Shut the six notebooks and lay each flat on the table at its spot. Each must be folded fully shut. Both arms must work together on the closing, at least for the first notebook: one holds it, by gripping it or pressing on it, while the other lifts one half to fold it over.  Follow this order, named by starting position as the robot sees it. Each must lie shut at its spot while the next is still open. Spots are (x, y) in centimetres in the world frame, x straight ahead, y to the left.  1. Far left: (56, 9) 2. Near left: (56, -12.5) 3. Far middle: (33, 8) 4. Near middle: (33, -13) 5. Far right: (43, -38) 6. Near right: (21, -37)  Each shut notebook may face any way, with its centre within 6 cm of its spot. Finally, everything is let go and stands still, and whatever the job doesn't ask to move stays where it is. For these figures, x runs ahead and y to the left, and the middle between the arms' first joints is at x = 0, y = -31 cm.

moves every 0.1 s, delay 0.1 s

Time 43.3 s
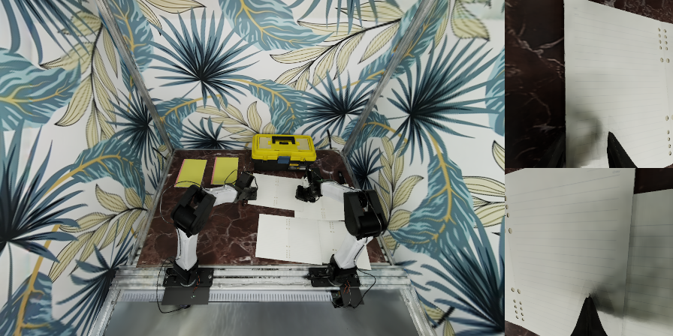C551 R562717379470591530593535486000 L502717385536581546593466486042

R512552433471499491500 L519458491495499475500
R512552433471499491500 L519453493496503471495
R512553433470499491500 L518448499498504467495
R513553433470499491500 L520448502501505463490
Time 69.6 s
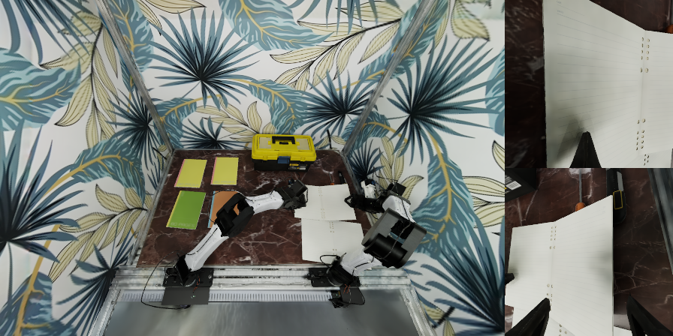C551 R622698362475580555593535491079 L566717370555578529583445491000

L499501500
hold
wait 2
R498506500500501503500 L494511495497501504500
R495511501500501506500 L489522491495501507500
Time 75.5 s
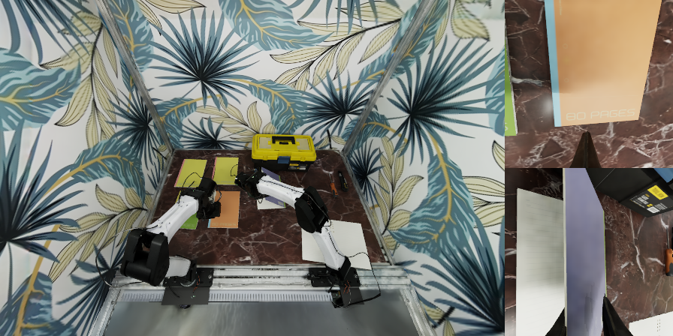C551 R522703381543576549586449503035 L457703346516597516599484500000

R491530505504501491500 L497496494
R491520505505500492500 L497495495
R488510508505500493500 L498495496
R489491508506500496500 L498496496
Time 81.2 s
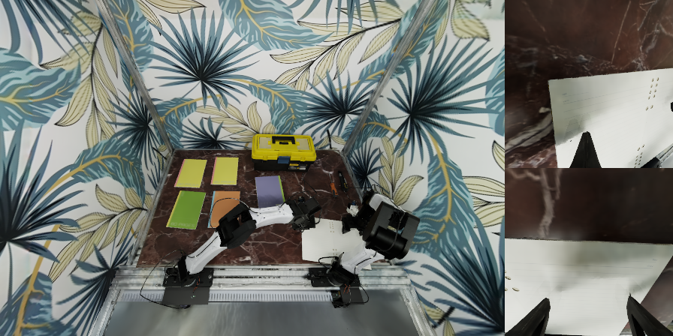C551 R619716330495598483599504489079 L569716338547588509588454488000

R492507501500499506500 L506508500
R492507501500500506500 L506508499
R491507500499500507500 L506508499
R491507500499500507500 L506508499
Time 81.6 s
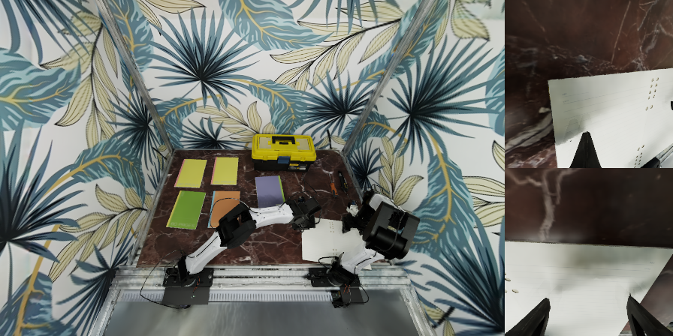C551 R619716330494598484599504490079 L569716338547588509588454488000

R492506500500500506500 L505507499
R495503500500500504500 L504503500
R497501500 L503499502
R497501500 L501499502
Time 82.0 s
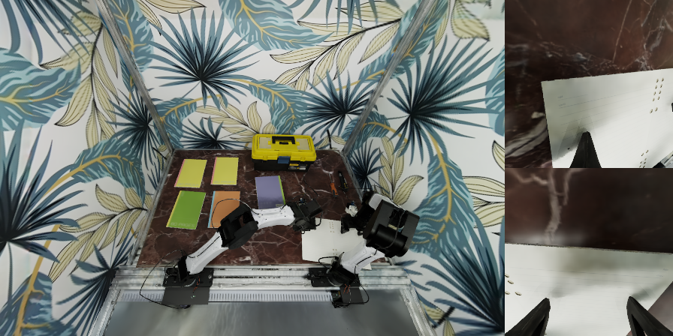C551 R618718330491598483599507490079 L570718338547588510588454487000

R497501500
R497501500
R497501500
R497502502501500502500 L496504501499499502500
R498502503 L493509501499499503500
R499503507503500502500 L486518504499498507500
R500505512504500502500 L479528506499497510500
R499505517505500502500 L477530510499497511500
R498505523505500502500 L475532513498497511500
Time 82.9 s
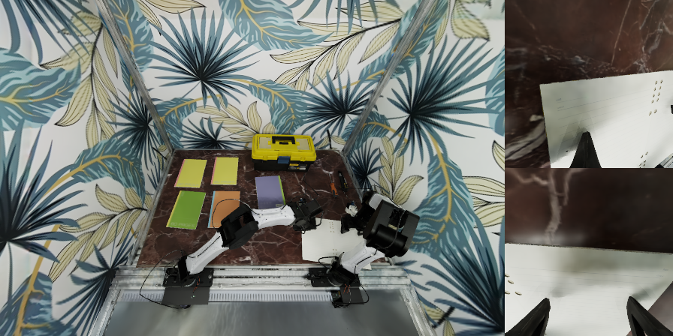C551 R618718330491598483599508490079 L571718339547588511588454488000

R496505527505500502500 L473532518498498511500
R494505529504501502500 L471532520497498511500
R492506530504500501500 L470532520497499512500
R491506529504501501500 L471531519497499512500
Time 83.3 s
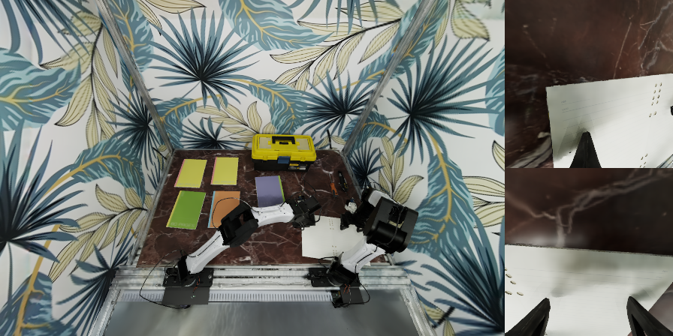C551 R618718335491598484599508490079 L570718344548587513588453489000

R491505525503501502500 L472531514496500512500
R491505522502501502500 L472531509496501512500
R492503513500501502500 L474531500494502512500
R492500505498501502500 L476532492493503512500
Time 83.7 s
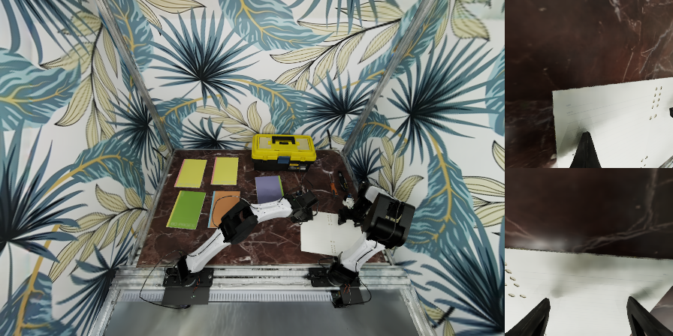C551 R617718341491599485599507490079 L569718350548587514588453489000

R494493500 L477532487493503512500
R495485498498501502500 L478532485492503511500
R502480496500500502500 L478532485492503511500
R511477496503499502500 L478532486492503511500
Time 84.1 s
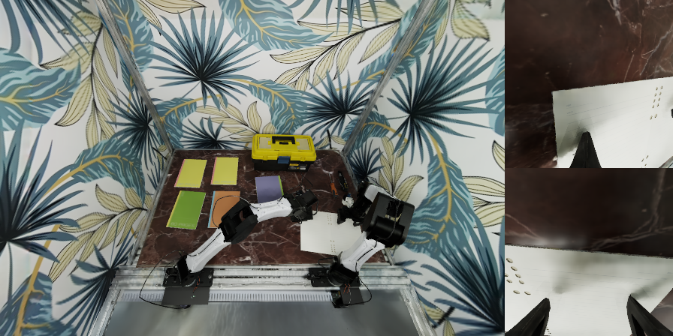C551 R616717341489598484599509490079 L569718350548587514588454489000

R521480494508498502500 L481526488494503510500
R528483493511497502500 L484521490495503508500
R529490494512495501500 L490512492496503505500
R527497497512493501500 L495503495497503501500
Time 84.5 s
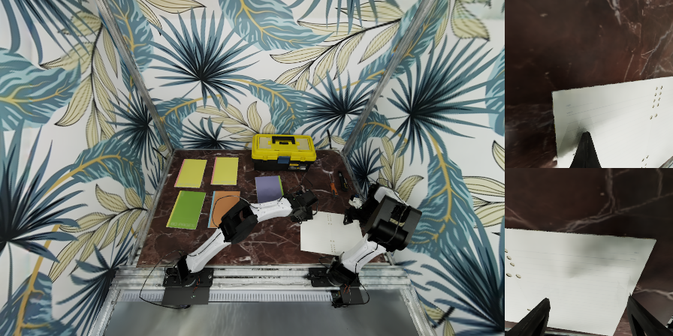C551 R624713338485599491598514489079 L569718350548587514588454488000

R519504501510493500500 L495503495497502502500
R513508503508494500500 L495503495497502502500
R505512503505495500500 L495503495497502502500
R502513503503497500500 L495503496497502502500
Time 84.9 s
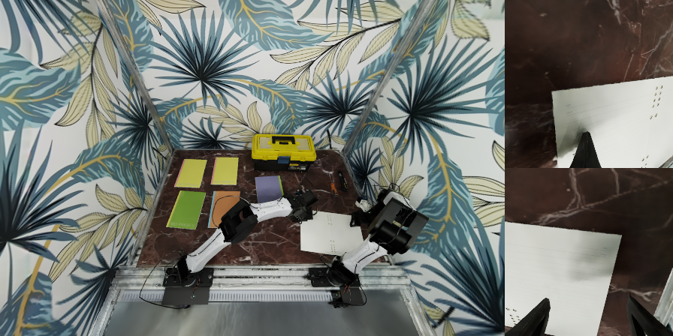C551 R629715337485599498599514495079 L569718350548587514588454488000

R500513501 L494503496497502502500
R500511500 L495503496497502502500
R501508500 L495503496497502501500
R501505500 L495503496497502501500
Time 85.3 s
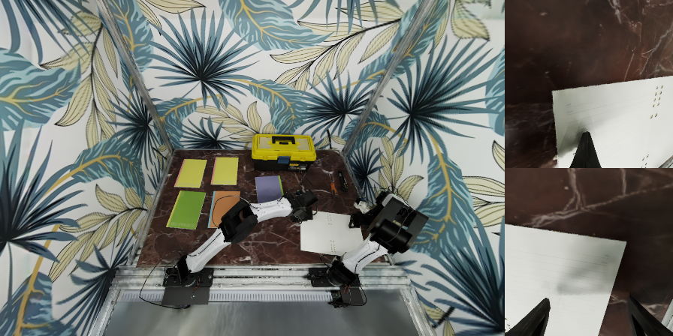C551 R629718337485599499599515497079 L569718350548587513588454488000

R501504500 L495503496498502501500
R501503500 L495503497
R501503500 L495503498
R501504500 L495503498
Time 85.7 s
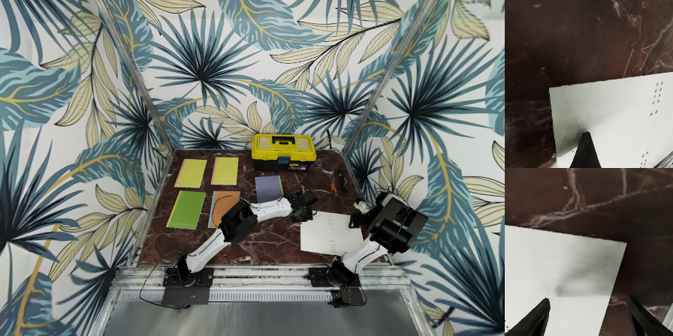C551 R629718337485599499599515497079 L569718349548587511587453487000

R501503500 L495503498
R501503500 L495503498
R501504500 L495503499
R501504500 L496502499
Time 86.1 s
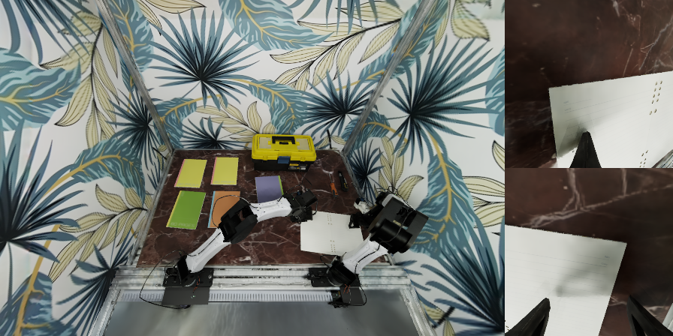C551 R629718337485599499599515497079 L569718349549586511587452487000

R501504500 L497502499
R501504500 L497502499
R501503500 L497502499
R501503500 L497502499
R501504500 L497502499
R501504500 L497502499
R501503500 L498501499
R501503500 L498501499
R501504500 L498501499
R501504500 L499502499
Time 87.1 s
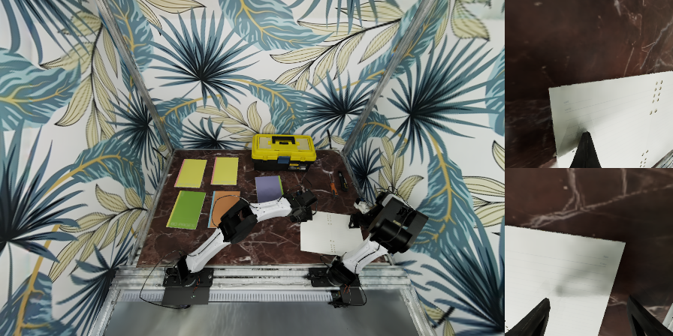C551 R629718337485599499599515497079 L569718349549587510587453487000

R501504500 L499501500
R501503500
R499503500499500500500 L492513495498500505500
R497502501 L483526490495500510500
R493502501499500501500 L468550481491500518500
R490502500 L452574472487501527500
R487502499499501502500 L444585467485501531500
R483502499499500503500 L436597464483501535500
R479502499499500504500 L436596465483501535500
